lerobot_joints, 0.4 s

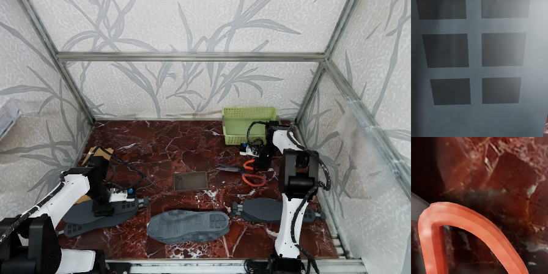R joints -4 127 97 -58 -14 -75, 433 -300 25, 7 23 -97, 94 -33 -2, 56. L joints 2 79 49 -59 -1 79, 219 308 64, 2 0 -100, -98 -20 -2, 65. Camera -124 -59 888, 64 0 -76, 0 -100 0
{"right_j1.pos": -4.2, "right_j2.pos": 126.8, "right_j3.pos": 97.2, "right_j4.pos": -57.8, "right_j5.pos": -14.1, "right_j6.pos": -75.5, "right_grip.pos": 60, "left_j1.pos": 1.9, "left_j2.pos": 79.1, "left_j3.pos": 49.1, "left_j4.pos": -58.5, "left_j5.pos": -1.0, "left_j6.pos": 79.4, "left_grip.pos": 69}

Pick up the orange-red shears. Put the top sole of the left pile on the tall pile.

{"right_j1.pos": -4.9, "right_j2.pos": 118.2, "right_j3.pos": 104.1, "right_j4.pos": -67.7, "right_j5.pos": -17.9, "right_j6.pos": -81.6, "right_grip.pos": 16, "left_j1.pos": 2.1, "left_j2.pos": 83.1, "left_j3.pos": 55.8, "left_j4.pos": -62.7, "left_j5.pos": -1.0, "left_j6.pos": 68.9, "left_grip.pos": 25}
